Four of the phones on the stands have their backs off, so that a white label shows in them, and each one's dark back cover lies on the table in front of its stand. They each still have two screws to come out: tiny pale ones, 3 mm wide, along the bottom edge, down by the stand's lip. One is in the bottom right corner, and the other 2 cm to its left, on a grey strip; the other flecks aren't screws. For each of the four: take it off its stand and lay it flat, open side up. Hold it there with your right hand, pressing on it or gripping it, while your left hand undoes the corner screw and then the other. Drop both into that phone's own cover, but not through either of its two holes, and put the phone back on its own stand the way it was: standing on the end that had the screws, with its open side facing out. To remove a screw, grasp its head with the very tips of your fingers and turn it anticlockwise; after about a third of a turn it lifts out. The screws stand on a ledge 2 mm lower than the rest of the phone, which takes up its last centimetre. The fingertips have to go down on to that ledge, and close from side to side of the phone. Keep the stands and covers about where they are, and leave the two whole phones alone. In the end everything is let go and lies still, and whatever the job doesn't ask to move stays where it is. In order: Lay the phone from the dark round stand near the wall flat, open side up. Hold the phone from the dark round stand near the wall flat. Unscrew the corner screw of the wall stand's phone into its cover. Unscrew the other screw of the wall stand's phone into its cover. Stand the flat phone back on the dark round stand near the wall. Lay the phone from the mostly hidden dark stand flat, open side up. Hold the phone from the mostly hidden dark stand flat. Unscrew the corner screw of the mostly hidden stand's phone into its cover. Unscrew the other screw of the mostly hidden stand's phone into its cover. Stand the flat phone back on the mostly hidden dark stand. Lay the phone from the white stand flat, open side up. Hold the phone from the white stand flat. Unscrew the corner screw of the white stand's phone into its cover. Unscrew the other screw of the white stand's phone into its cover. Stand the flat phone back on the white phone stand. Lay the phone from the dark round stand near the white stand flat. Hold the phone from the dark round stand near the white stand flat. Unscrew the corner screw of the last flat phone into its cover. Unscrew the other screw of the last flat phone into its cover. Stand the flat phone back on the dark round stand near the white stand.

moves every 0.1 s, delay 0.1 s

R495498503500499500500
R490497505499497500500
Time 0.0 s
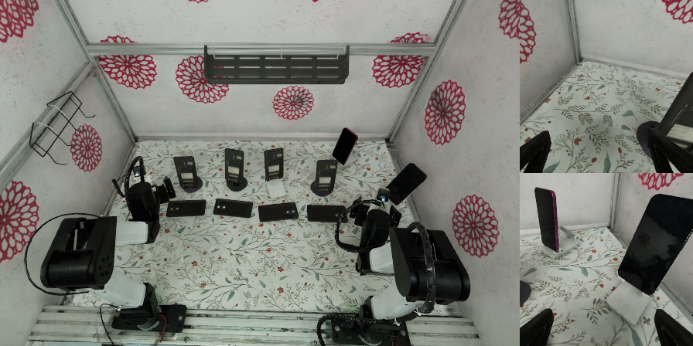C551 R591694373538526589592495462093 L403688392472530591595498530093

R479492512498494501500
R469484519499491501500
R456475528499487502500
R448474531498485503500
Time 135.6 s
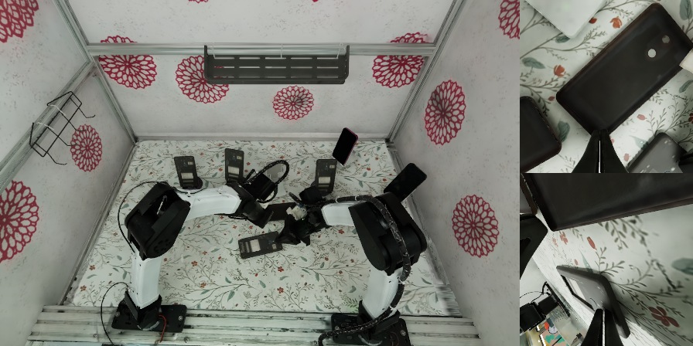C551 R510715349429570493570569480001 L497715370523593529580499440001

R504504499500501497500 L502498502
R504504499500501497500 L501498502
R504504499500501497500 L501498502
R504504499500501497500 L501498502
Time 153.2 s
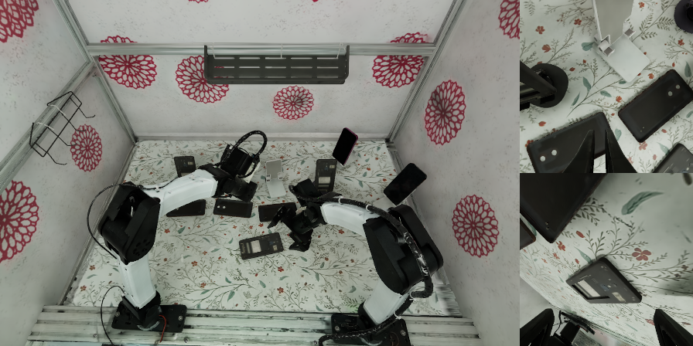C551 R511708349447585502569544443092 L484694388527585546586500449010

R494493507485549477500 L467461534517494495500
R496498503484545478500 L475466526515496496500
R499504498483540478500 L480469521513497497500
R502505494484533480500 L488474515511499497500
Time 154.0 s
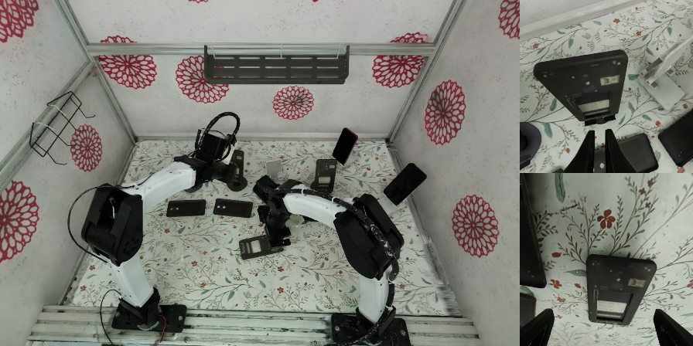C551 R503709350482598500528505404092 L470685401525576561591504458010

R506504496498505493500 L501482502507501498500
R505501498499504495500 L500482502507500498500
R504499498499503496500 L500482502507500498500
R503498498499502496500 L500485502506500498500
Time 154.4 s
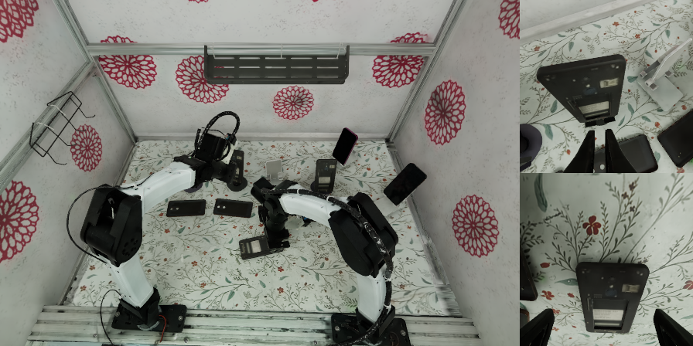C551 R504711349486599498524501403092 L471683401526574562591504458010

R503498498500501497500 L500491501504500499500
R503497499500501497500
R503497499500501497500 L499503500
R503497499500501497500 L499503500
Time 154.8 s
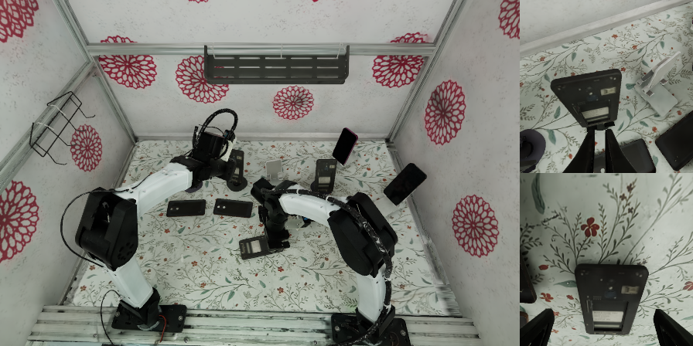C551 R504711349487599498524501403092 L471679402527571565590504458010

R501497499 L499502500
R501498499
L500502500
hold
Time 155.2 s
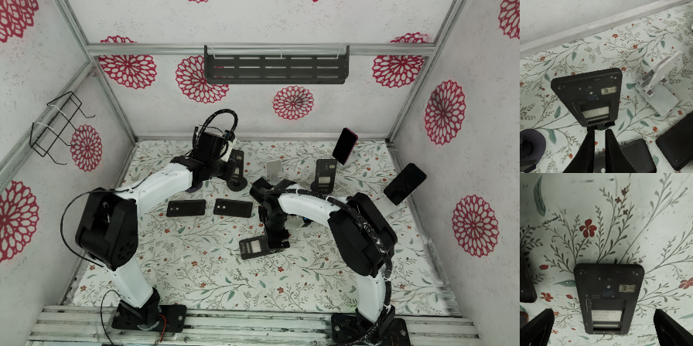C551 R505710349489599498523501403092 L471680402527571565591504458010

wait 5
R500505499
R501511498500501501500
R501518497
R502524496
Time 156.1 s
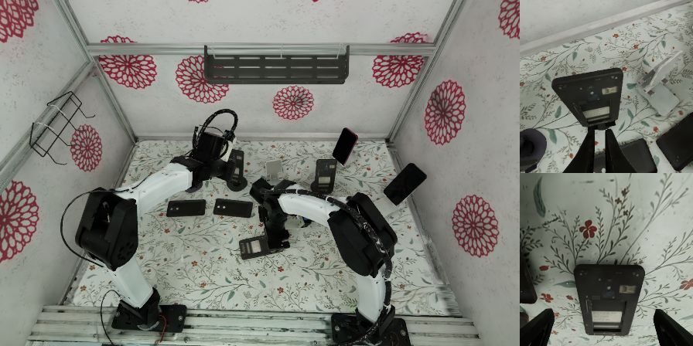C551 R505711349489599498523501403092 L471680402527571566591505458010

R500522498
R499520499
R499514499
R500509498
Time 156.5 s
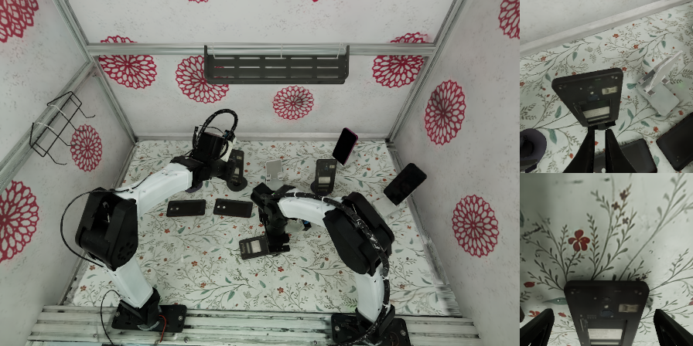C551 R505716348489599498522501403092 L471680402527571566591505458010

R500507497
R501507497
R501507496
R502507496
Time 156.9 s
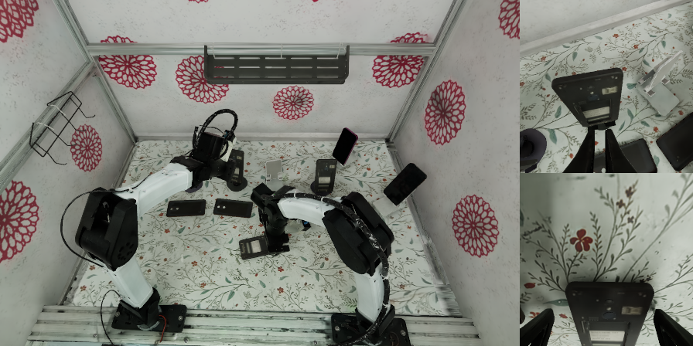C551 R505716349488599499522502403092 L471680402527571566591505458010

R501506496
R500504498
R499501499
hold
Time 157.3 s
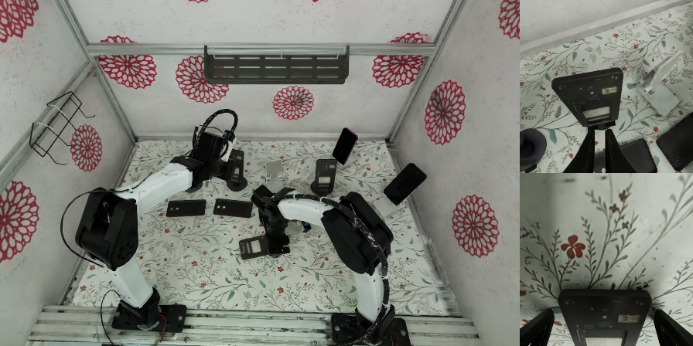C551 R505718348489599498522501403092 L471680402527571566591505458010

hold
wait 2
R499500499500500500460 L500500500500500500540
R500500499500500500460 L500500500500500500540
R500500500500500500460 L500500500500500500540
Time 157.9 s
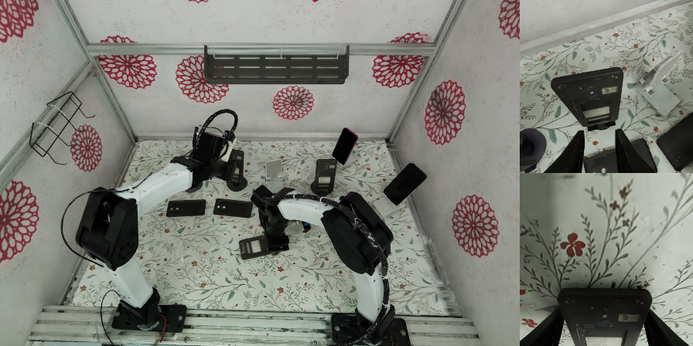C551 R505718348488599498522501403071 L471680402527571565591505458039

R501500500500500500460 L500500500500500500540
R501500500500500500460 L500500500500500500534
R501500500500500500460 L500500500500500500514
hold
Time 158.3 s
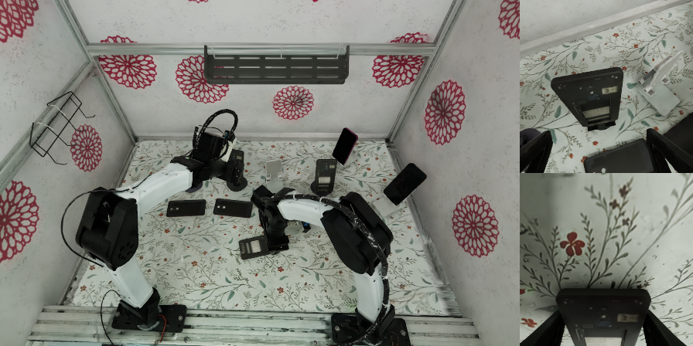C551 R505718348488599498522501403070 L471680402527571565591505458092

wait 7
R501493500
R501486500
R503471503502498498490
R505457507505496496490
R508444522515488490490 L501497502502499499500
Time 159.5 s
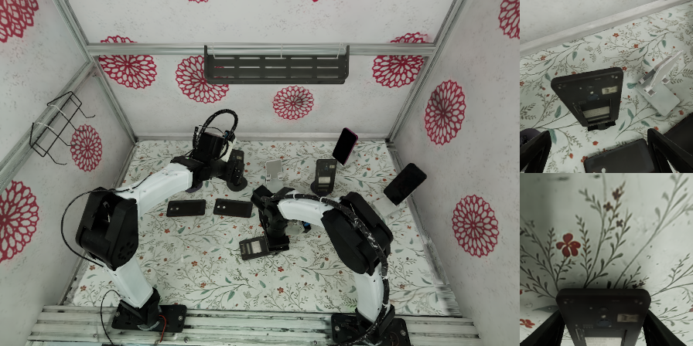C551 R506717347490599496523499403070 L471680402527571565591505458092

R510437536524480486490 L501495504505499498500
R509436549533471480490 L501491507509496496500
R509439556538466476490 L501488509513494494500
R504439563543463474490 L501483509517491492500
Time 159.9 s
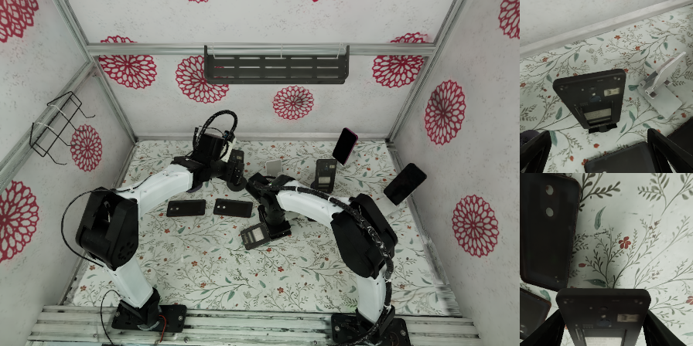C551 R507704357501599515541514410070 L470681403526569568591505460092

R499434569547462474490 L503476508521490490500
R493426574551461476490 L504472506522490489500
R489420576554460478490 L504468505523491489500
R492417572555462476490 L503470505520492490500
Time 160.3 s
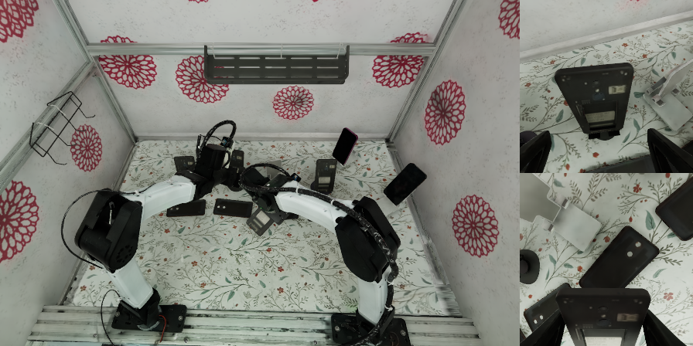C551 R507695370509588547572527436070 L470684403523562575594506467092

R493413570557464476490 L502474503517493491500
R495412567556466478490 L502476502514494492500
R497410563556467480490 L501479501511495493500
R497419556549471484490 L501479501509497494500
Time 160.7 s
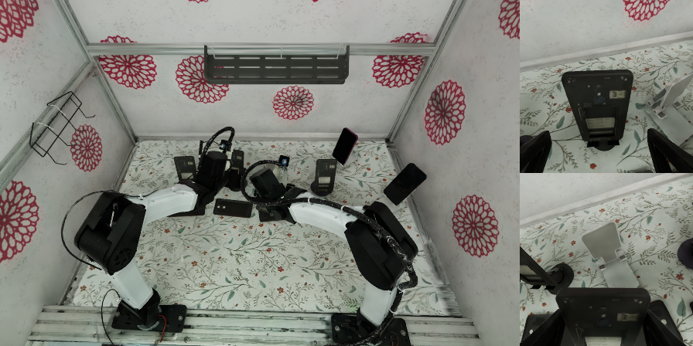C551 R507686386499561579596523484070 L471683403520551583596506473092

R495427549542473487490 L501480501508497495500
R493444543531479491490 L501482500507498495500
R494466539521485493490 L501483499506499496500
R493483532513491496490 L501484499505499496500
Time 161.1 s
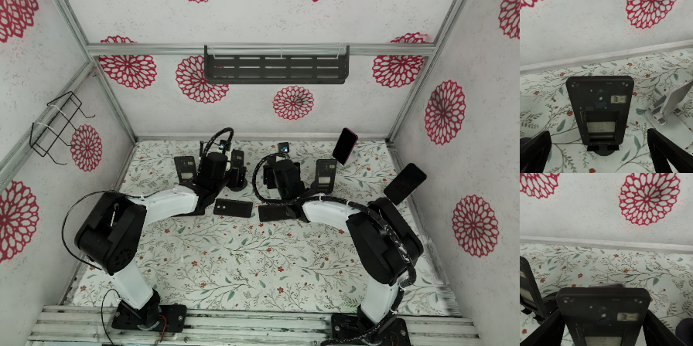C551 R511677401484535592599504516070 L471682404519547586597505476093

R492485529509495500490 L501484499505499496500
R490472525510497503490 L501485499505500497500
R490464523511499505490 L501489499503500498500
R492462518511499505490 L501495500
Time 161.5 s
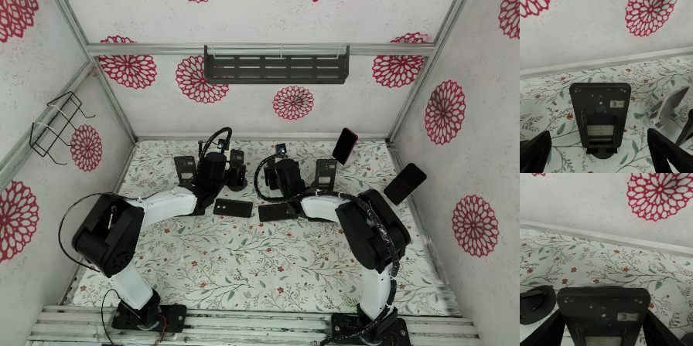C551 R511684406481539590598497521070 L471678403520543588597503477093

R494465515511500505490
R495468513510500505490
R495468513510500505490
R496468513510500505490
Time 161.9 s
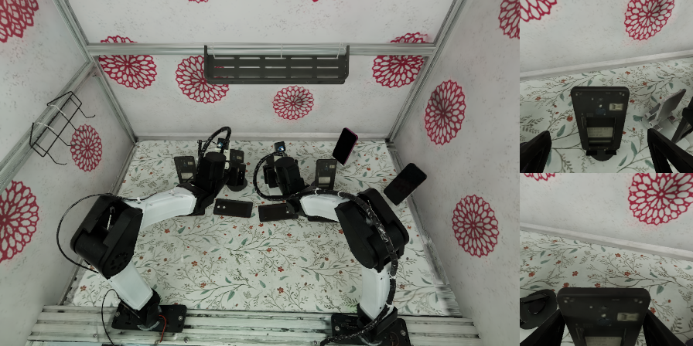C551 R510683407481538591598497522070 L471677403520543588597503477093

R496467513510500505490
R496469512510500505490
R496476508508500504490
R497486504505500503490
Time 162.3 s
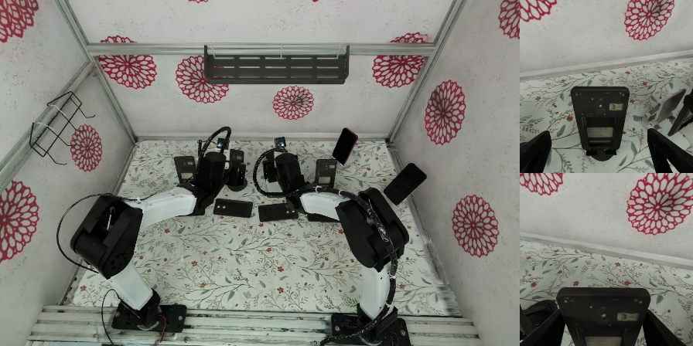C551 R509678410480532593598499521070 L471677403520543588597503477092

R499494501
R499498500
hold
hold
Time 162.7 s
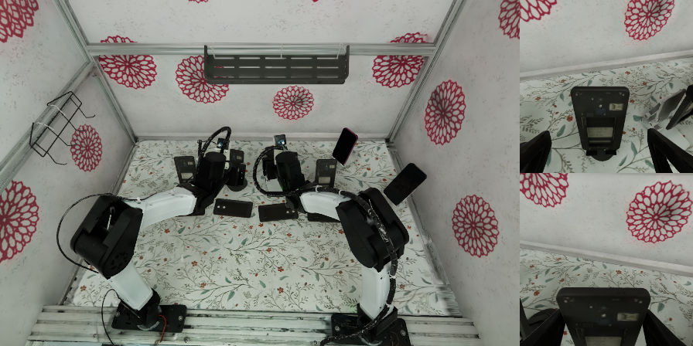C551 R509675411479528594598500522070 L471677403520543588597503477093

hold
R500502501 L501503505
R499503502 L502504509501500500500
R499506506 L504508518
R498508508 L505512526502501499500
R498510509 L505510527
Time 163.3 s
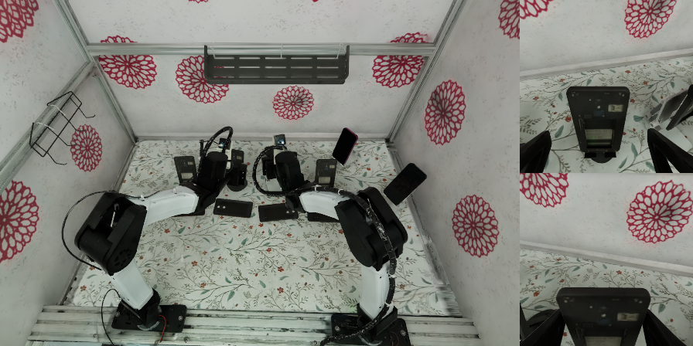C551 R508676412479528594598500522070 L472680405520544588597503477093

R499511508 L503506525503501499500
R500511507 L501499520504501499500
R501512505 L502495516504501499500
R501510503 L501495511504502499500
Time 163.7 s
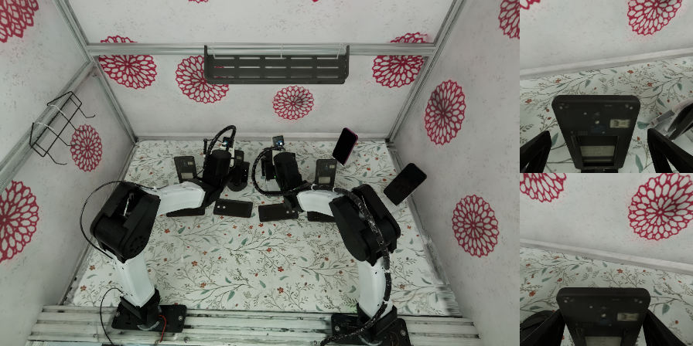C551 R508680414480529593598500521070 L473684411519544588597503477093

R501509502 L500496508503502499500
R501508501 L500498507
R501509500 L500499506
R502508499 L500499506
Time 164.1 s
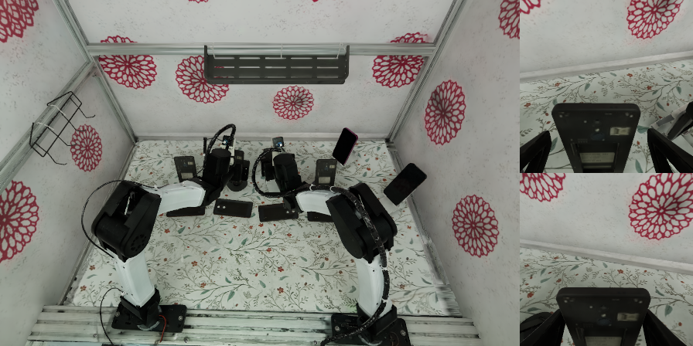C551 R507681415479528594598500521070 L473683412520543588597502477093

R502508499 L500499506
R503507499 L500498505
R503508499 L500497503
R502508498 L501497502
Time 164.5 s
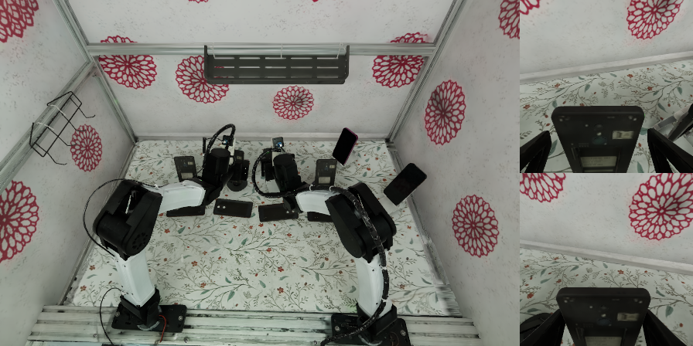C551 R507681415479527594598501521070 L473683413520542588597502476093

R502508498
R502508498
R502507498
R502506498
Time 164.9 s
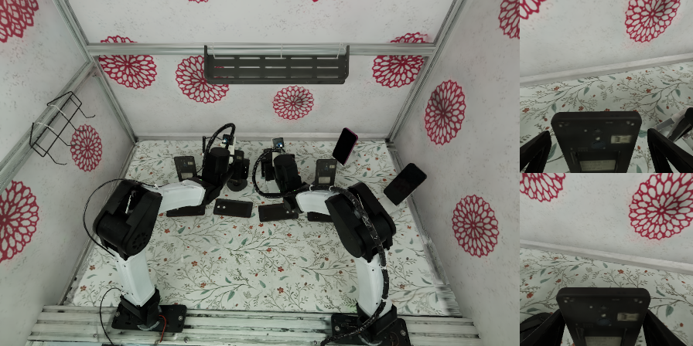C551 R508682415479528594598501521070 L474682414521541589597502476093

R501503499 L499502499
hold
hold
hold
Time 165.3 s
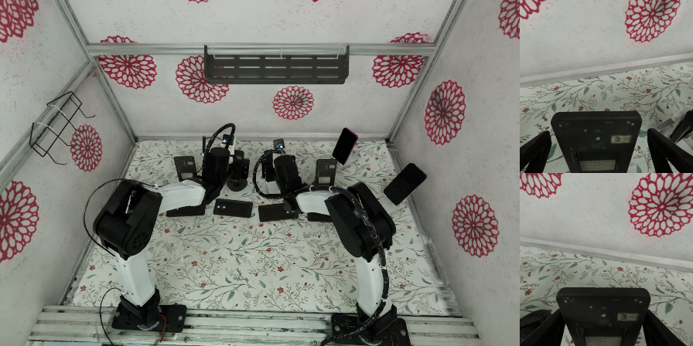C551 R508683415479528594598500521070 L474682414521541589597502476093

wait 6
R500500500500500499524 L499501499500499500460
R500500500500500499524 L499501499500499500460
R500500500500500499521 L499501499500499500460
L499501499500500500460
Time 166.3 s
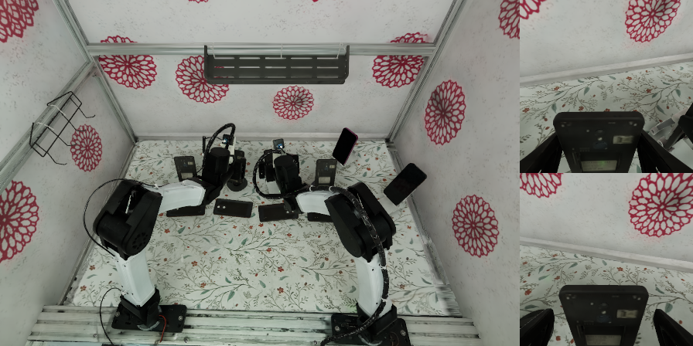C551 R508683415479528594598500522092 L474682414521541589597502476069

L500501499500500500460
L499501499500500500460
L499501500
hold
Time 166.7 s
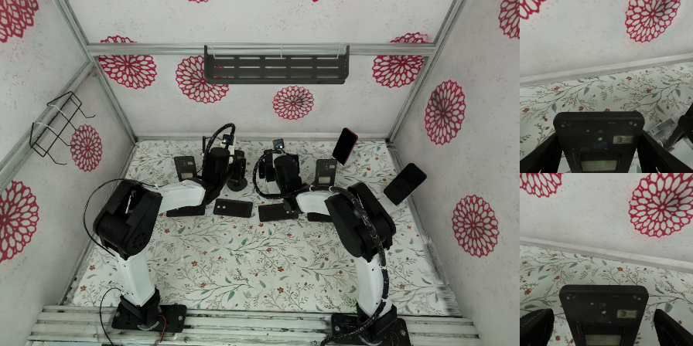C551 R508683415479528594598500522092 L474682414521541589597502476069

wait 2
L500498500
L500494501
L500485502
L500477503
L501473503
L501470503
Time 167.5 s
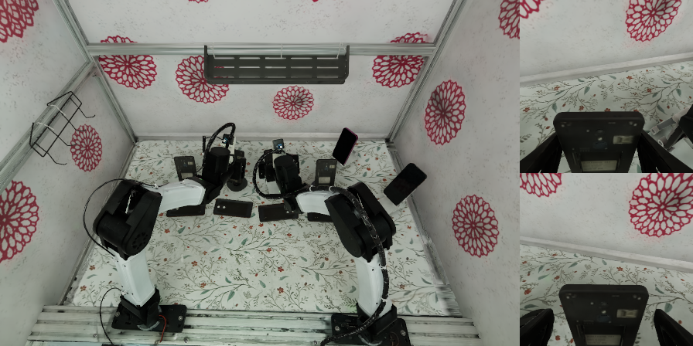C551 R508683415479529594598499522092 L473682414521542588597503476069

L501471502
L501472502
L501474502503499499490
L501475503503499498490
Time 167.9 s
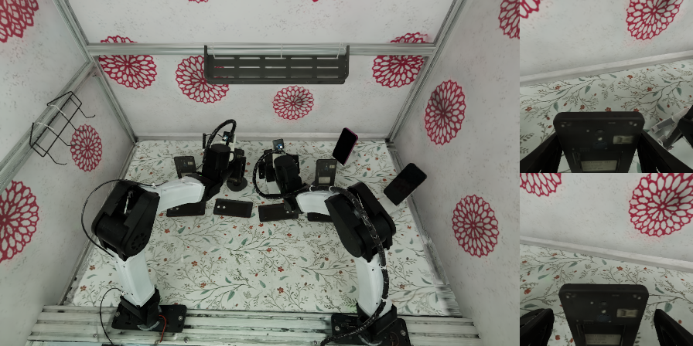C551 R508683415479529594598499522092 L473681414520544587597503476069

L502474503504499498490
L502474503504500498490
L502477502504500498490
L501483501503500499490
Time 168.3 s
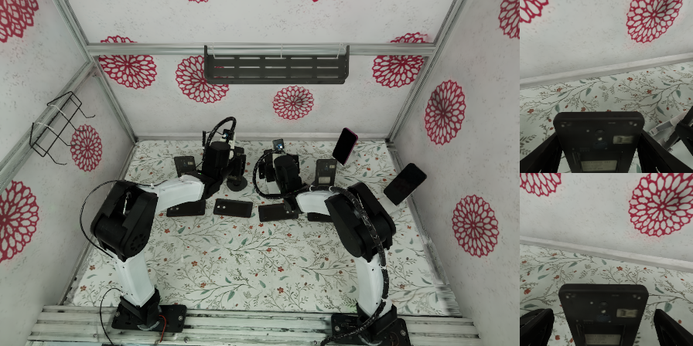C551 R508683415480529594598499522092 L473678415520543588597503476069

L501494500
L501502500
L501505499
L500504500
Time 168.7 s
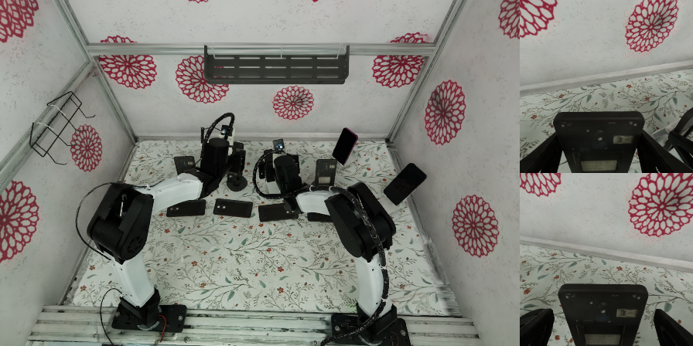C551 R508683415480529594598499521092 L473674415520541589597503477069

L500503500
L500503500
L501503500
L501503500
L500503500
L500503501
L500503501
L501502500
L501502500
L500503500
L500502501
L500502501
L500502500
R501498494 L499499495
R502497489499500500500 L498495489
R506495476497500501500 L496491477498501501490
R511494464495501502500 L493487466497502503490
R514495448492501505500 L500491455493509508490
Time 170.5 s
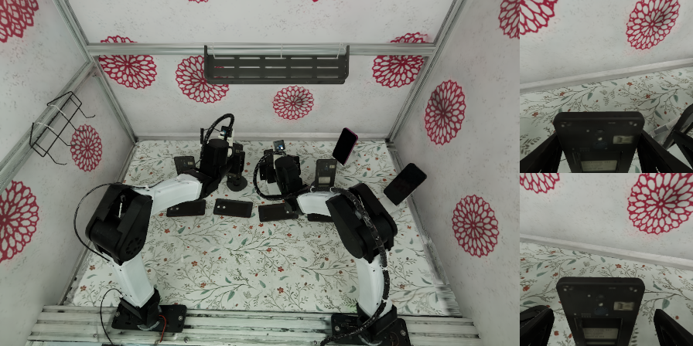C551 R510684412480531593598499521092 L473674413520542589597503477069

R514497439490500508500 L507499450489515514490
R518508429487500510500 L515521443481523522490
R521517423484500511500 L520540436473528529490
R522524419481499511500 L522550430467532534490
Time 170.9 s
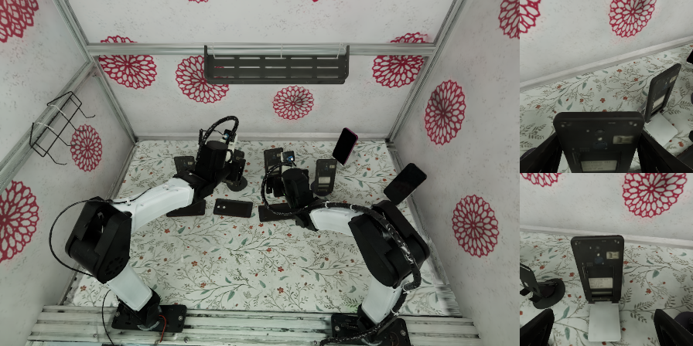C551 R515682394479538590598506520092 L475672400525552582592512463069

R521526418480498512500 L523548427465534536490
R521527418480498511500 L521549426464534536490
R521530417479498511500 L517558422461534539490
R520533420479498509500 L511562417459533540490
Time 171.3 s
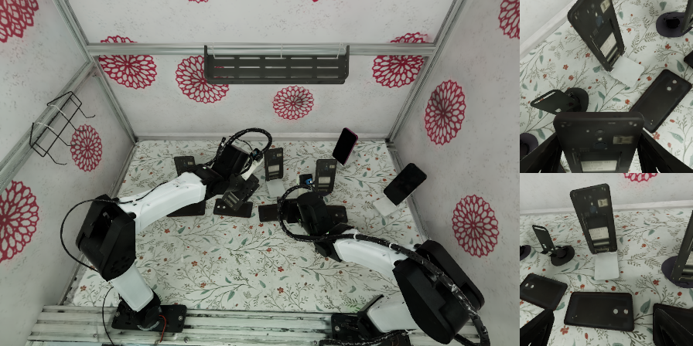C551 R522685372474547585597518519092 L485680385528576559573523436070

R521535423479498507500 L508558416459533541490
R519535432480498505500 L503551419461531539490
R519536438480498503500 L500544422463528537490
R516534448482498501500 L495539434470522531490
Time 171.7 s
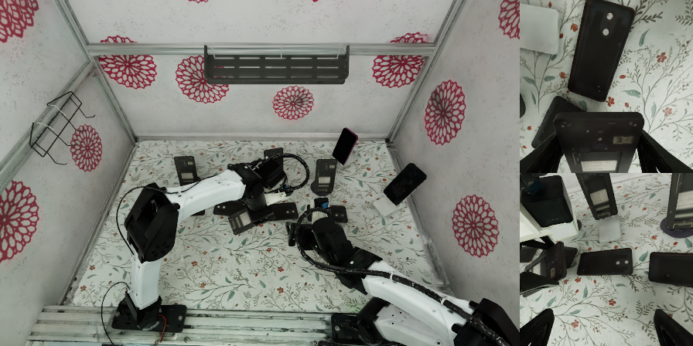C551 R528689348466555577593531519092 L497699363506598519534515407070

R514534455484498499500 L493535445475517525490
R512532465486499498500 L493530465484511516490
R510529472488499497500 L498527481491506507490
R508525481490500497500 L495520488494503504490
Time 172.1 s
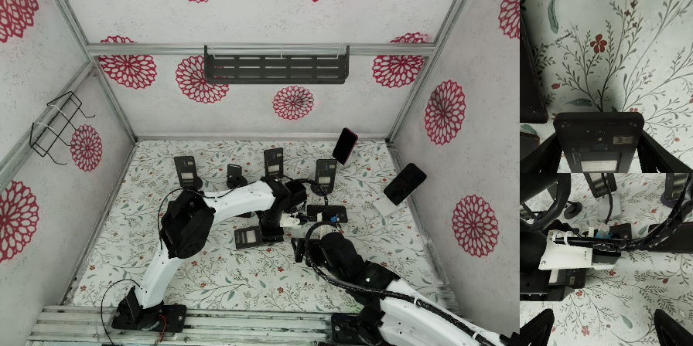C551 R531691338463560571592536518092 L502711352490599502515504401070

R506521486492499497500 L494516490495502503490
R505519490494500498500 L487516487494501506490
R504517491495499499500 L483518485493501508490
R503515492495499499500 L482517484492501508490
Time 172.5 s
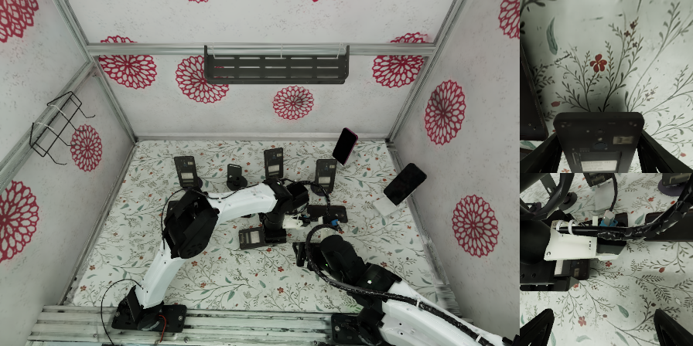C551 R532693336464563569592535516092 L505714353493600504514505401070

R503515492496499499500 L481515484492500508490
R503512494496500499500 L482512484493500508490
R502508496 L482510484493500508490
R500503498 L482509484492500508490
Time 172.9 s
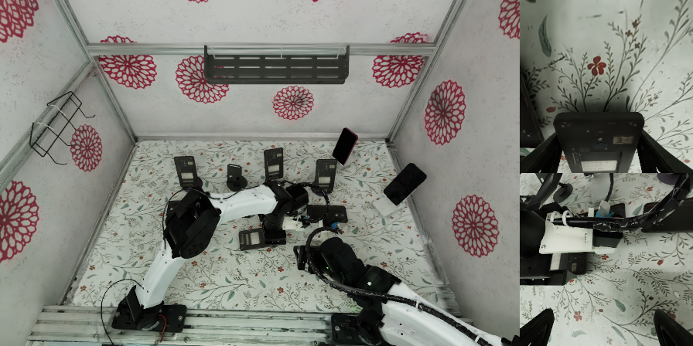C551 R533696334464565567592535515092 L505716353493600504513505401070

L481509485492500508490
L481509484492500508490
L482508485493500508490
L486505488495500506490
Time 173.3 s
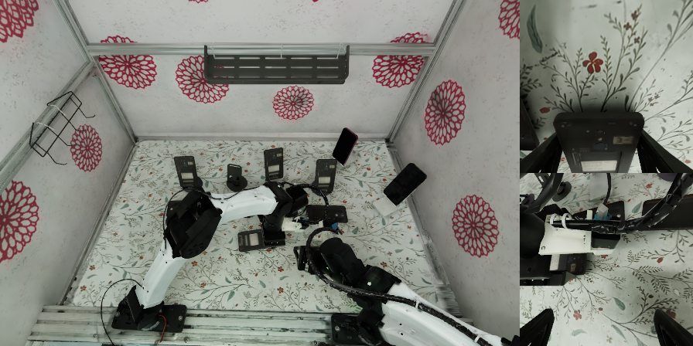C551 R533697334464566566592536514092 L503717352491600502513503401070

L491501493497500504490
L496499497
L498499499
hold
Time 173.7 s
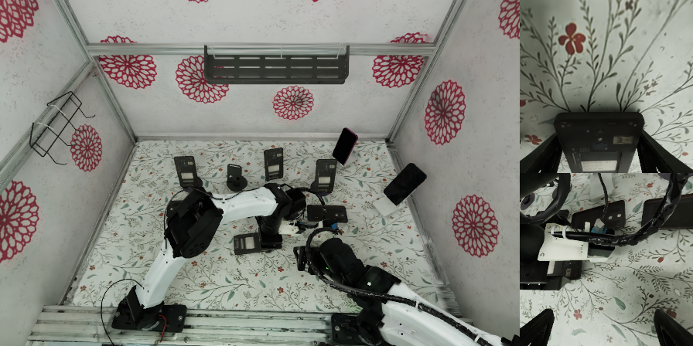C551 R533697333464566566592535515092 L500718349486599498513500401070

hold
hold
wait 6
R501500501500500500460 L501499500500500499517
R500500501501500500460 L501499500500500499517
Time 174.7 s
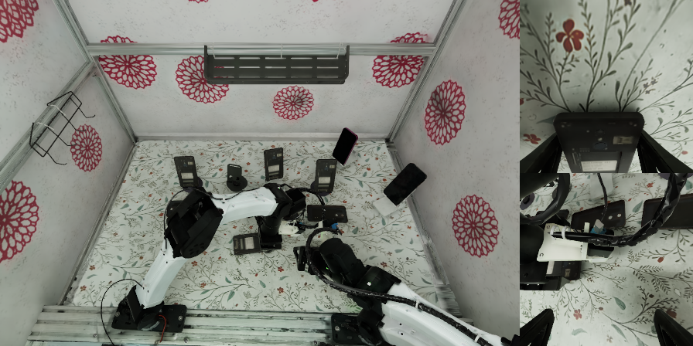C551 R533697333464566566592535515083 L500718349486599498513500401070

R500500500500500500460 L501499500500500499516
R500499501501500500460
R500498501501500500462
R500498501501500500481
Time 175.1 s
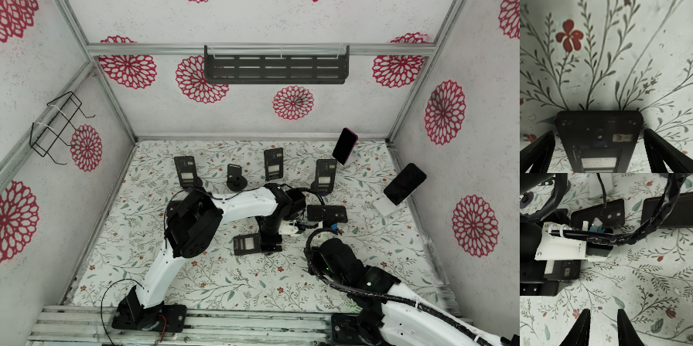C551 R533698333464566566592535515024 L500718349486599498513500401086

R500498501
R500498501
R500498501
R500498501
R500498501 L500494500
R500498501 L499489500
R500498501 L496483499
R500498501 L493476498501500499500
